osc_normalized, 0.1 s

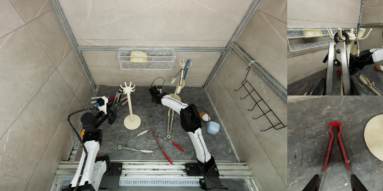R 523 -57 68, 61 -13 -78, -20 -98 1, 49. L 293 227 339, 77 -62 14, -63 -78 1, 37. Camera -114 72 885, 64 0 -77, 1 -100 1

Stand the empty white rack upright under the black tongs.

[0.000, 0.000, 0.000, 0.000, 0.000, 0.000, -0.05, 0.000, 0.000, 0.000, 0.000, 0.000, 0.000, -0.43]
